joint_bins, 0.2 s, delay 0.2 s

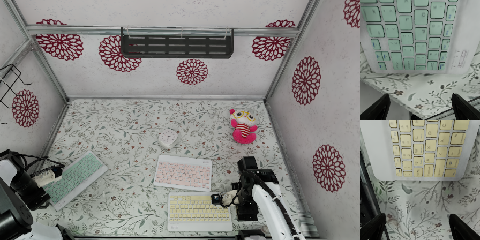R joints 1 61 40 -71 0 -89, 140 -301 70, 1 -1 -100, 100 0 1, 82. L joints 40 87 53 -57 -5 81, 174 466 50, -5 4 -100, -66 -75 0, 82. Camera -112 -71 881, 63 -1 -77, 0 -100 1

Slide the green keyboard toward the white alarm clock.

128 128 128 128 128 128 224 128 129 126 130 128 128 224
